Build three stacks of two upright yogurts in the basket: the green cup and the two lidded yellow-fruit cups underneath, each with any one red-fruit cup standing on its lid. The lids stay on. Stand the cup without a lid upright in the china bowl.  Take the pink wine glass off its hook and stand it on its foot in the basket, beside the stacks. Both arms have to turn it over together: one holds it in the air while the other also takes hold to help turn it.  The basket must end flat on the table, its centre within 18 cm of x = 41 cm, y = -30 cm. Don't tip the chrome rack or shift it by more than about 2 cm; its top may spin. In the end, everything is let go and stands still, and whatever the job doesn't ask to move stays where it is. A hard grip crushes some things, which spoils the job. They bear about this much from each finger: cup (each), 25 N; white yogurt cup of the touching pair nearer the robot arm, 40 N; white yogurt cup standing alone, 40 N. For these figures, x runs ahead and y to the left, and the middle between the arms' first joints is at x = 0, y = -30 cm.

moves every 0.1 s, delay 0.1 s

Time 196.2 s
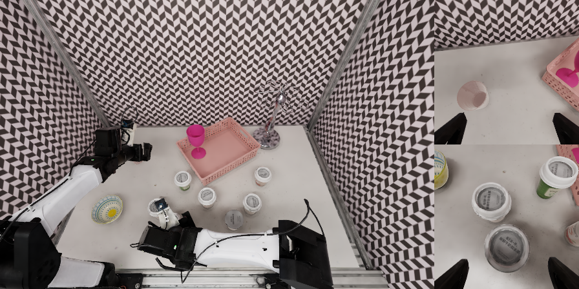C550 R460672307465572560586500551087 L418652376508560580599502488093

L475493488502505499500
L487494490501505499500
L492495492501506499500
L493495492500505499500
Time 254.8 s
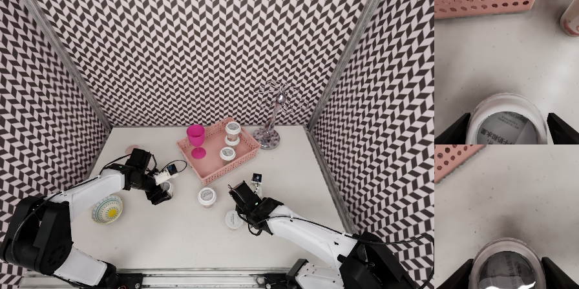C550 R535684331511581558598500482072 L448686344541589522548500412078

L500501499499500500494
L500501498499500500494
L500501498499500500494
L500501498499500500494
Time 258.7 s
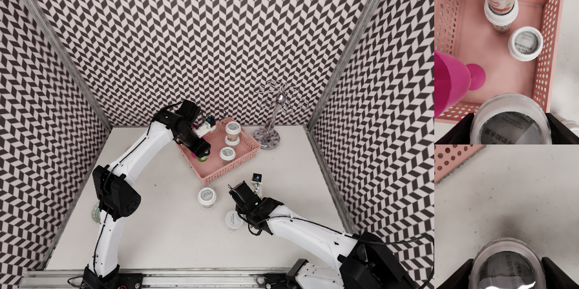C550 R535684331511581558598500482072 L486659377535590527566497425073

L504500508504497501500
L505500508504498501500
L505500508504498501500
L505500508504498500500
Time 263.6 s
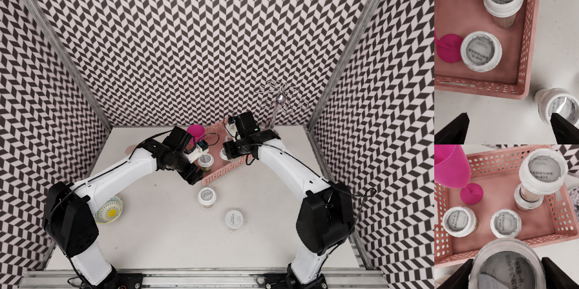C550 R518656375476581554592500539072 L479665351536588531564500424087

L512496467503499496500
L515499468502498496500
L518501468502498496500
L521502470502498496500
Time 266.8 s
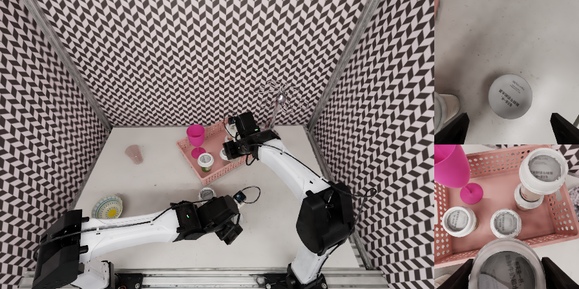C550 R518656375476581554592500539072 L512673311546581536562501421087

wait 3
R496502508 L503508501
R493503516 L506516502
R489505526 L508522504
R486509532 L508523504500501500500
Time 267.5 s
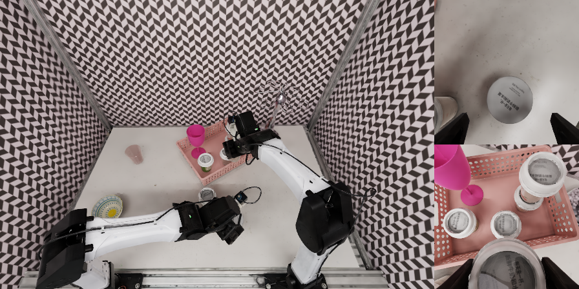C550 R517654378476579556592500539072 L514677311545582536562501421087

R487516529 L507520504
R490517520497500499500 L504516503
R492517514497500499500 L502516502
R493516512497500499500 L501517501
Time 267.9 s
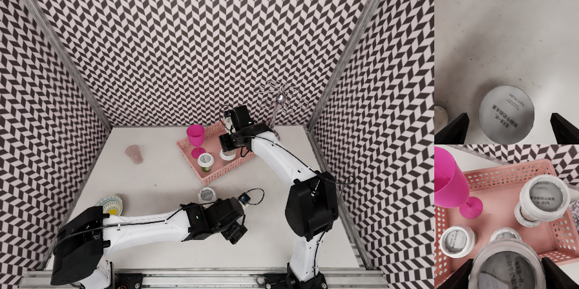C550 R514656385476579556592500539072 L517680313547581537562500421087

R493517512 L500518501
R493518512497500499500 L499518501
R494517509497500499500 L497515501
R495516508 L497514501
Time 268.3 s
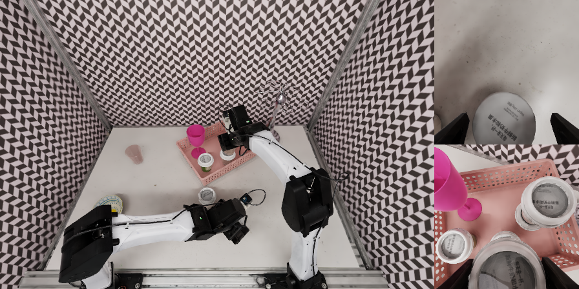C550 R513658387476579556592500539072 L519683313547580537562500421087

R495516506 L497514501
R495517506 L497516502499502502500
R495518506 L497515501499502502500
R495518505 L496512500498502502500
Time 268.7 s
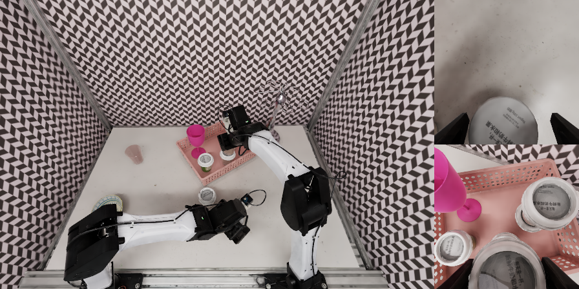C550 R513658388476579557592500539072 L520685314547580537562500421087

R496519504 L495509499498502502500
R496520503497500499500 L495508499498502502495
R496520503497500499500 L495508499499502502495
R496520503497500499500 L495508498499502502494
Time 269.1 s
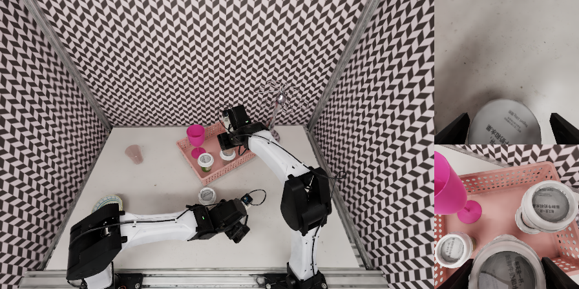C550 R512658389475578557592500539072 L520686314547580537562500421083

R498519502496500499500 L495508498499502502494
R499512500 L496507498499501502494
R500503500 L498504499499501501494
L499502499499500500494
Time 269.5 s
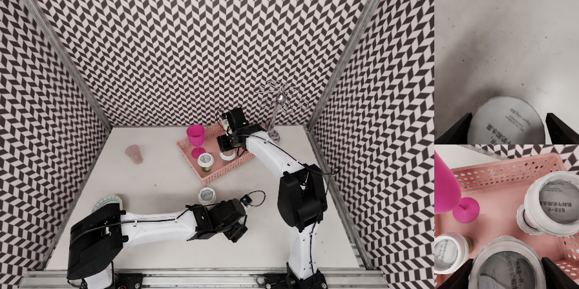C550 R512663390476580555592500539072 L519688314546581535561500420075

L499501499500500500494
L499500499500500500494
L500499499500500500494
L501498499500500500494
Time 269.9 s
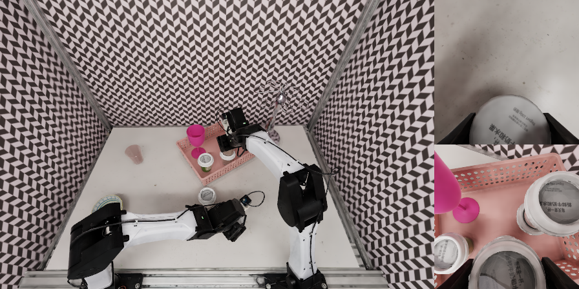C550 R512663390476580555592500539072 L518688314546582535561500420068

L501498500500500500494
L501498499500500500495
L501498500500500500507
R500500499500500500514
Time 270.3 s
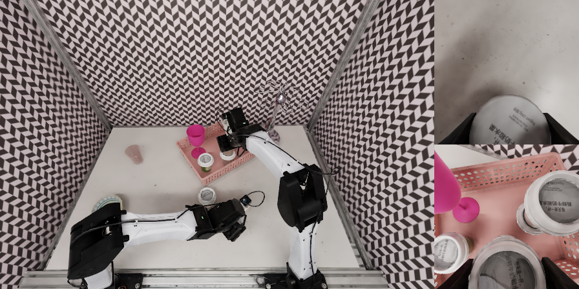C550 R512663389476580555592500539072 L518688314546582535561500420067

R500500500500500500512
R500500500500500500507
hold
hold
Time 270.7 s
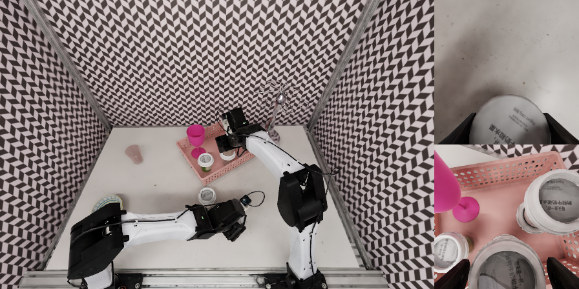C550 R512663389477581554592500539084 L518688314546582535561500420067

hold
hold
hold
hold
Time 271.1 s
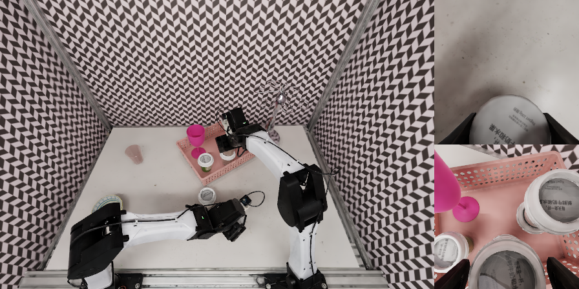C550 R512663389477581554592500539084 L518688314545582535561501420067

hold
hold
L501499501
L501499501
hold
L501499500
hold
L501499501
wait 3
L501490500
L500482500
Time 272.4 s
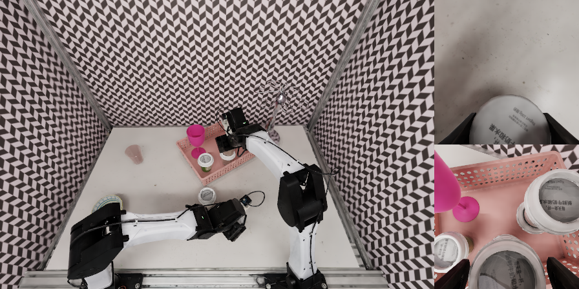C550 R512663389477581554592500539084 L518688314545582535561500420067

L490470501500498499500
L480461502500495499500
L476461501500495499500
R501494498 L467464503500492499500
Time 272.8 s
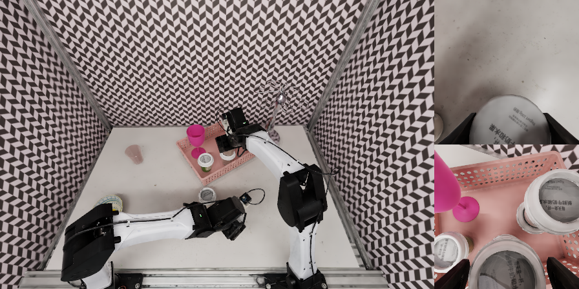C550 R512663389477581554592500539084 L516680314546581536561500421067

R502489495 L459473505500490501500
R503484493 L450480505499488503500
R503486493 L458490503499491504500
R503478490 L457491503499490504500
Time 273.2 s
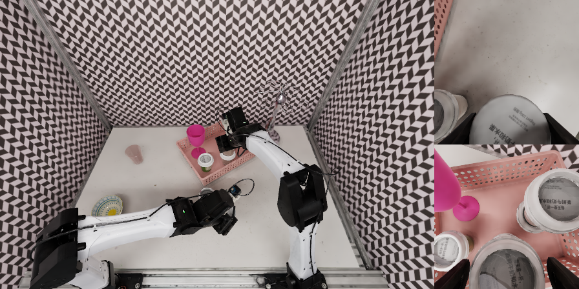C550 R512663389477581554592501539084 L507671316545580540568498426067

R504469486 L455491503500490504500
R505460483 L447489503500488504500
R505462486503500501500 L458489503500490503500
R500470478503500501500 L458491503500490502500
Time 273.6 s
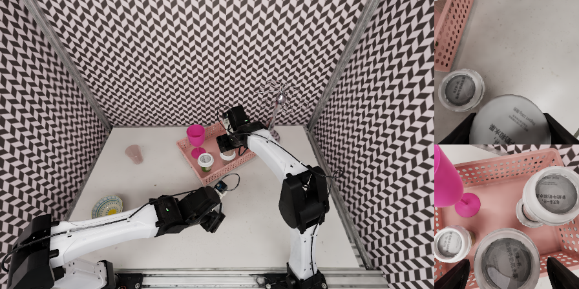C550 R513657386477581553592501539084 L496667317541580543574498432067

R494481468 L454495503499489503500
R490489458 L445497503499488504500
R492492468 L456497502500490504500
R492495470 L457498501500491503500
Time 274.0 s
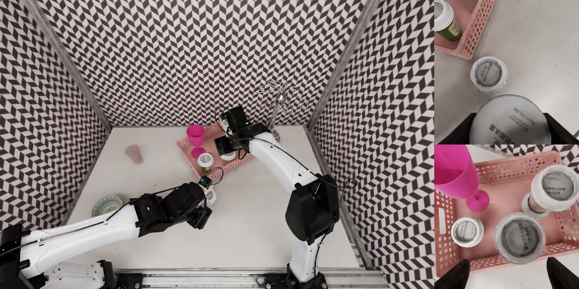C550 R510654376475581553591501541084 L485664319537580547580498439067

R493499469502503500500 L455502501499490504500
R491504461501503500500 L445504502498488504500
R492498472503502501500 L458503501499491503500
R491496474504502501500 L458503499499492503500
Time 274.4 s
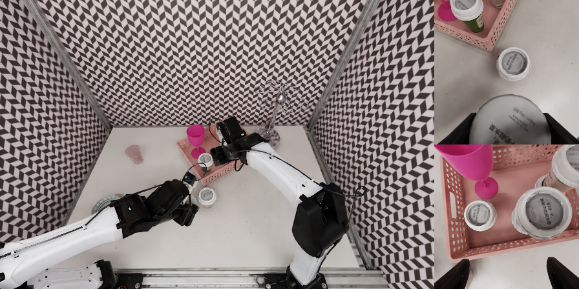C550 R506657365476583551591501541084 L473663320533580550585498447067

R492499473504503501500 L457506499499491503500
R491504466503503501500 L448507500498490504500
R492501474503503501500 L460506498498493503500
R492502475504503501500 L462506497498494503500
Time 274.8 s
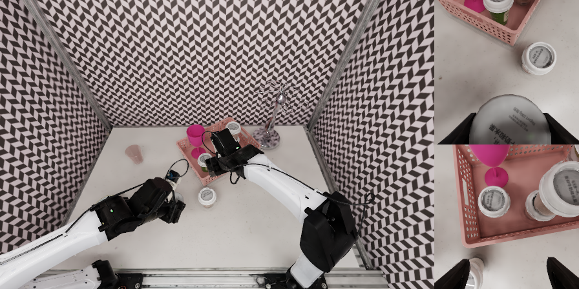C550 R502660356476583551591501542084 L460662323527580554591498458067

R492504475504504501500 L460508496498494503500
R492510467503504501500 L452508496497493504500
R494505476503503501500 L463507495498495503500
R495504479504503502500 L465507494497496503500
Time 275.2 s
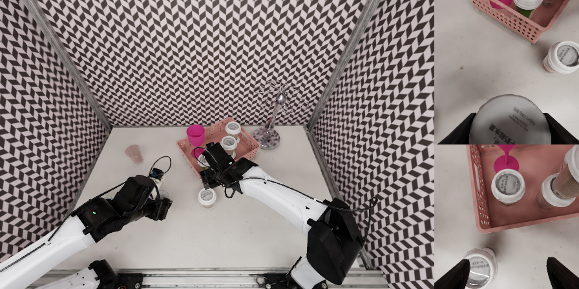C550 R497664346477583551591500542084 L448662324521579557594499467067

R495505480504504502500 L463510494497496503500
R495510474503504501500 L454510496496494503500
R495505479503503501500 L466508494497496503500
R497504484503503502500 L469508493497498503500
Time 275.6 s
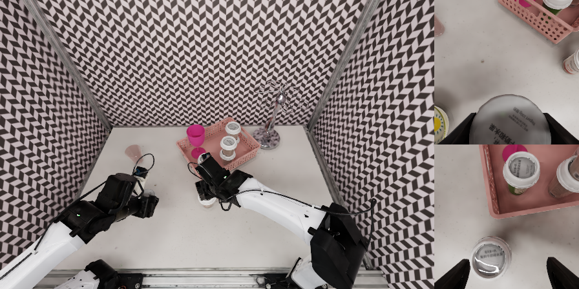C550 R494668338477583551591500542084 L435662325515580559597499477067

R499502487504504502500 L468510493497498502500
R499504484504504501500 L457511495496495502500
R500502487503503501500 L470509494497497502500
R501500490503502501500 L474509494497499501500
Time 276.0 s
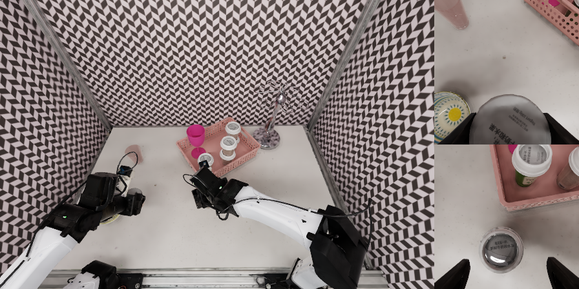C550 R491671333477583552591500541084 L423663326508580559599500486067

R503499494503503501500 L473511494497499500500
R503500492503503501500 L461511495497495500500
R504499494503502501500 L474509494498498501500
R505498496503502500500 L478509495498500500500
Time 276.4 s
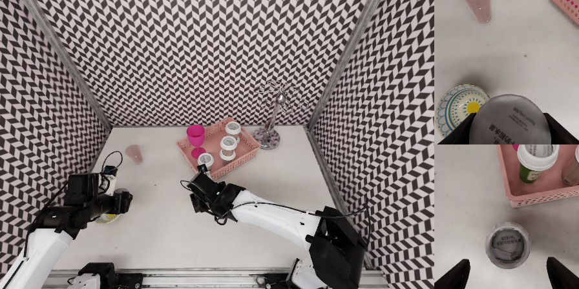C550 R491672332477582552592501540084 L411664327502581559600501495067

R506496499503502500500 L478509497498501499500
R506495499503502500500 L471510498498498499500
R506495499503501500500 L480508499499500499500
R505495499 L487507500500502499500
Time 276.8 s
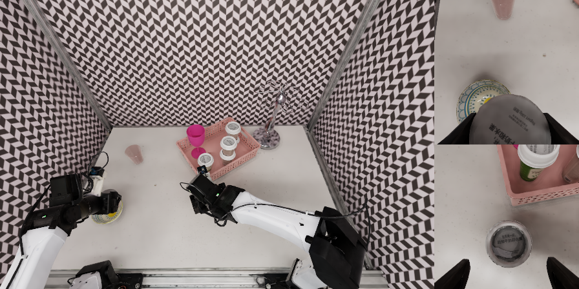C550 R491672332477582553592500539084 L401666326499582558600501501067

R505496499 L490505501500502499500
R503498499 L489503501501500499500
R502501499 L491503501
L493502501501501499500
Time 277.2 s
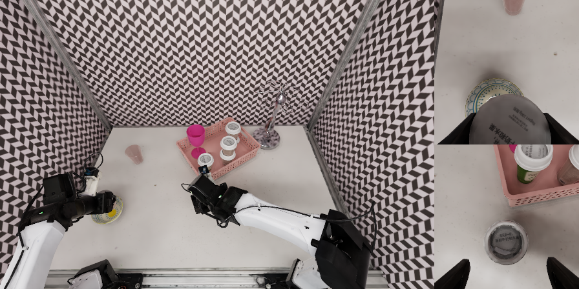C550 R492670331478581555592500538084 L397667326498582557600500503067

L496501501
L497501501501501499500
L496500502
L495500502502500499500
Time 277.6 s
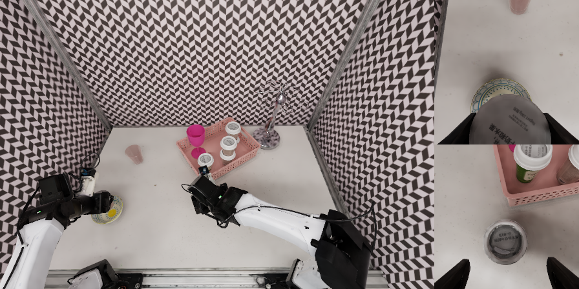C550 R492671331478581555592499538084 L394668326498583556600500504067

L494499502
L498498502
hold
L503498501
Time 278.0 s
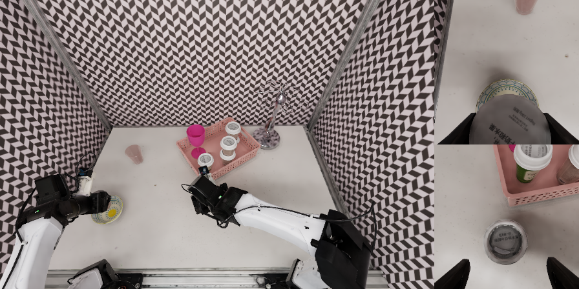C550 R492671331478581555592499538084 L392668327497582557600500505067

L503498501
L503499500
L502499500
hold
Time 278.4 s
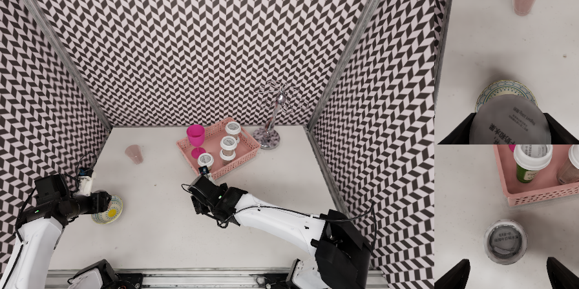C550 R492671331478581555592499538084 L393668327498582557600500504067

hold
hold
hold
hold
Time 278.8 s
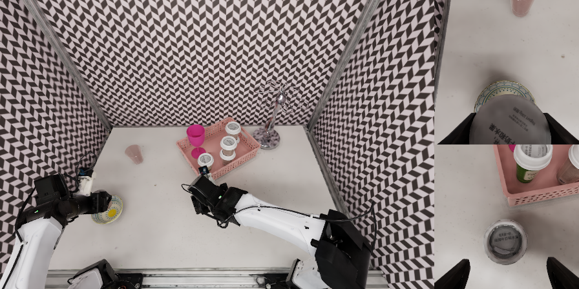C550 R492671331478581555592499538084 L393668327499582558600499503067

hold
hold
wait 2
R498508503 L499511499
R496515505 L498521498
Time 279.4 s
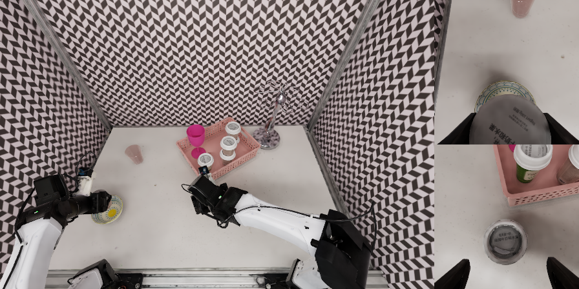C550 R492671331478581555592500538084 L393668327498581558600500503067

R494523508 L498530497
R493528511 L499529498
R493529511 L499522501
R493524510 L498517504
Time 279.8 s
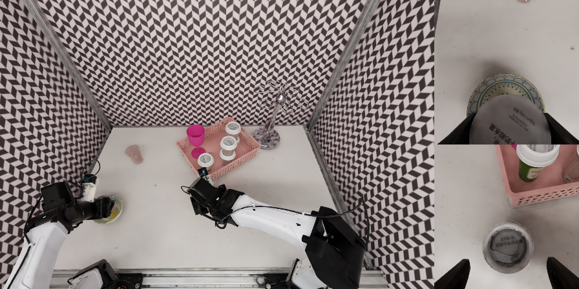C550 R490677333478581555592500538084 L393678325499583556600499504067

R495519511 L498514505
R495516510 L498513504
R497517509 L499512503
R498515506 L500508502
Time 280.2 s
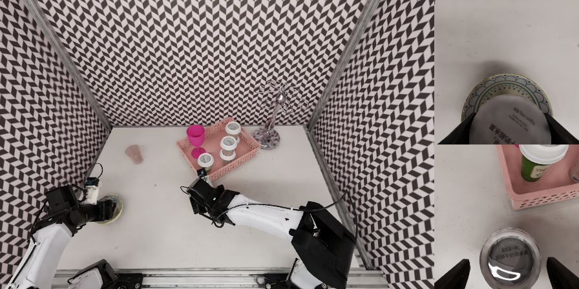C550 R489680335477580556593500538084 L392682326498582558600500504067

R499515505 L500508501
R498514505 L500509501
R499516505 L501512500
R499516505 L501512500
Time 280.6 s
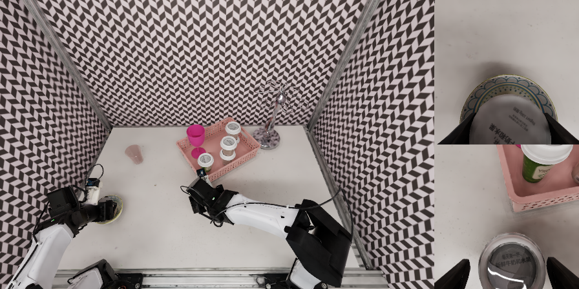C550 R488682336477579556593500538084 L392683326498581559600500504067

R500514504 L501509500
R500512503 L501505501
R500510502498499499495 L501504500
R501510502498499499495 L501504500
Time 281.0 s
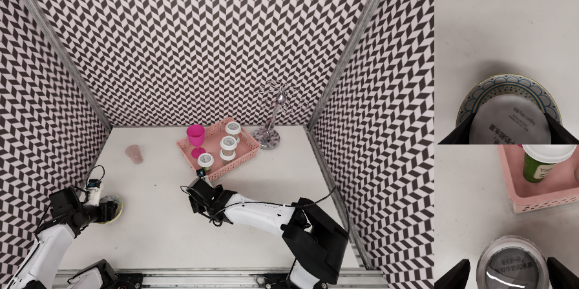C550 R488683337476579556593501538082 L392685326498581559600500504067

R501511501498499499494 L501505499
R501511501497499498494 L502504499
R500509500498499498494 L502503499
R500505500498499499494
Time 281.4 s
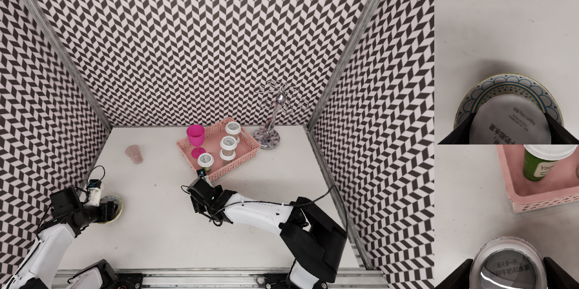C550 R488685337477581555592500538073 L392686326498581558600500504067

R499500500499499500494
R499499500500499500495
R500500500500500500495
R500499500500500500507 L500500500500500500514
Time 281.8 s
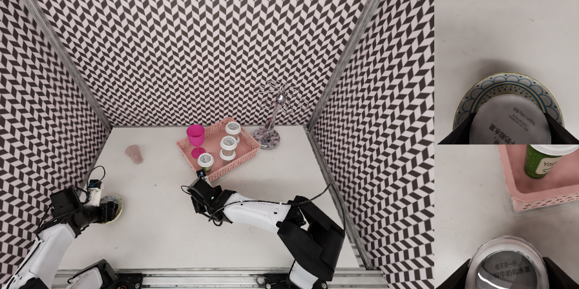C550 R488685337477581555592500539072 L392686326498582558600500504067

L500500500499500500513
L500500500499500500508
hold
hold
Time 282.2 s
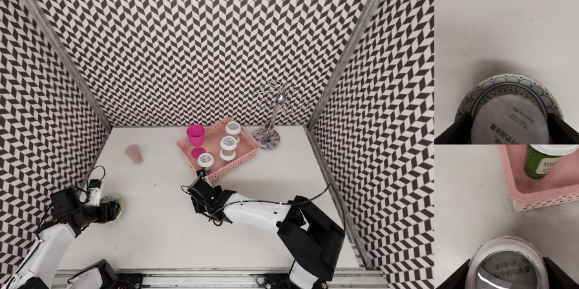C550 R488685337477581555592500539072 L392686326498581558600499504080

hold
hold
hold
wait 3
L499498500
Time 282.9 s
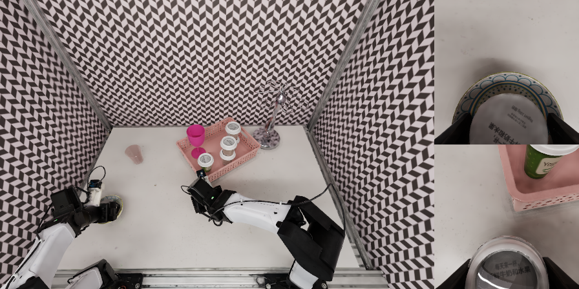C550 R488685337477581555592500539072 L392686326499582557600499503080

hold
hold
hold
R500491500 L499492496
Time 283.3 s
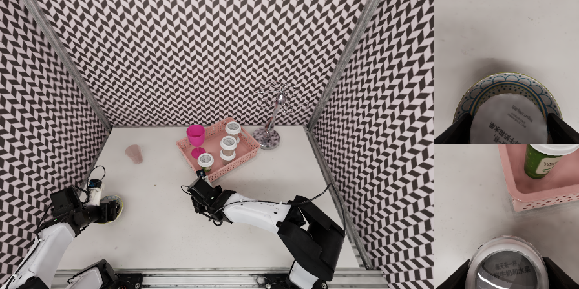C550 R488685337477581554592500539072 L392686326499582557600499503080

R500481500 L500483492
R500463504 L500470486
R500446508 L500463480
R500429515503502503500 L501463467
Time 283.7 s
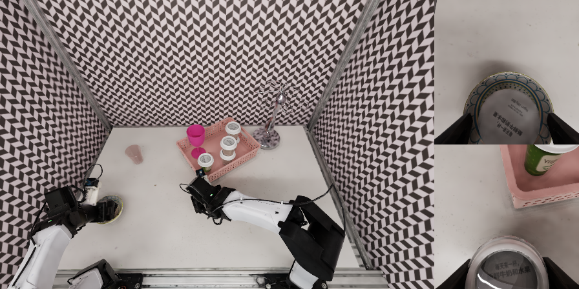C550 R488681337479583551592499539072 L391677324496580559600502505080

R503421519504503503500 L506468456497501497500
R505431522503503501500 L510479456496502496500
R509445522 L514487461496504495500
R510459520 L515493468496506495500
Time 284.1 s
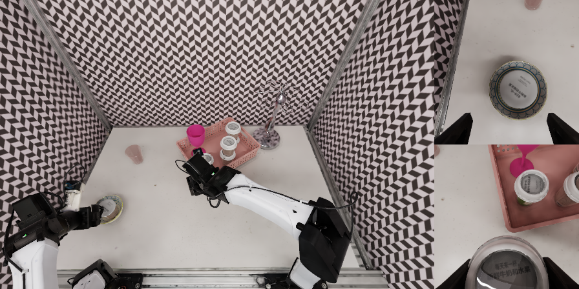C550 R487657345476580555593503536072 L389665313491579560600504509080

R509479527499501497500 L514496476497506495500
R506496533499501497500 L513496483498506496500
R505505534499501497500 L512495488500506497500
R502504525 L509496493501504497500
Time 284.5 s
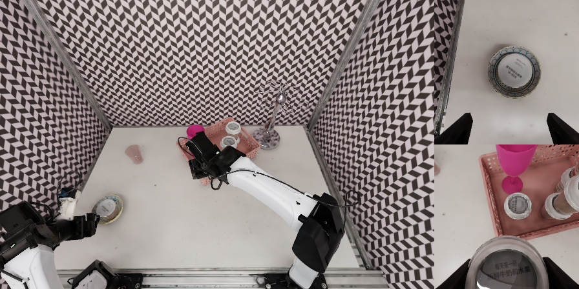C550 R490653355480582554594501534072 L391663306495582557600502507080

R499500521 L508497496501503498500
R497496519503499501500 L507498499502503498500
R496497521504499501500 L506498500502503498500
R498498521504500501500 L505498501502502498500
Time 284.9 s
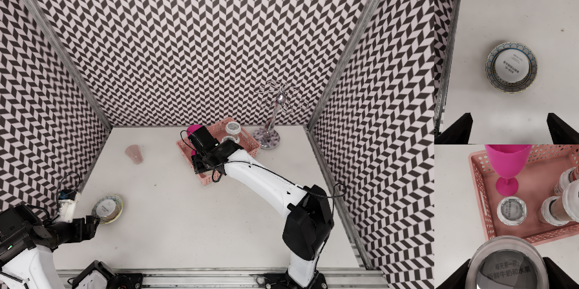C550 R491655360481583553594500534072 L392663305496582556600501505080

R497499518504500501500 L504498501502502499500
R496495515504500502500 L503498501
R494493515505500503500 L502499501
R494493515505500503500
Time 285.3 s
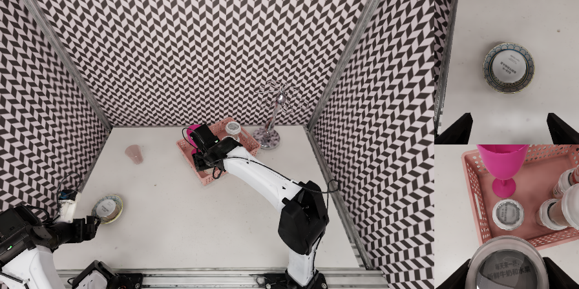C550 R491657362482584552594500534072 L393663305498582558600500504080

R495495517505500502500
R495496518505500502500
R495495515505500502500
R495493512505500503500
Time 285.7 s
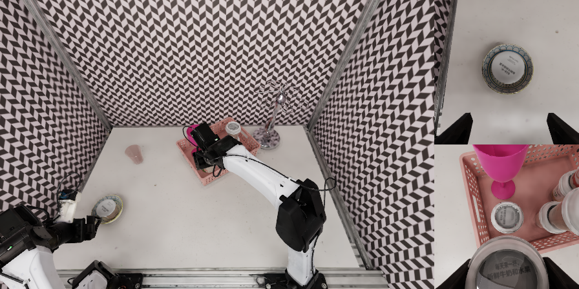C550 R492658364482584551594499534072 L393662305498581558600500503080

R494491511506500503500
R494491511506500503500
R494491510506500503500
R495491510506500503500
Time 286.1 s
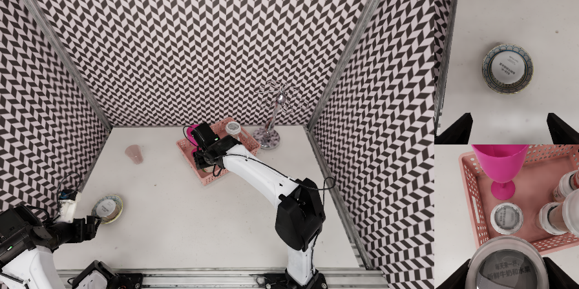C550 R491658365481583552594500534072 L393662305498581558600500503080

R496493509505501502500
R498494506503501501500
R500496504
R501498502
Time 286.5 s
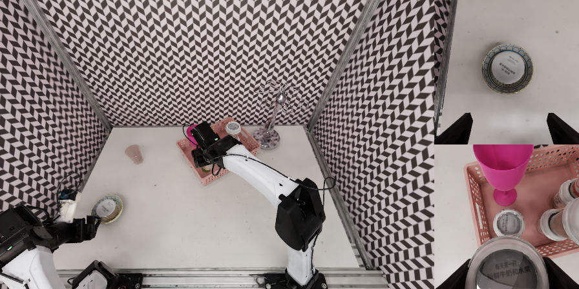C550 R490656367479581554594501534072 L393662305498581558600500503080

R501500502
R501501501
R501502500
hold
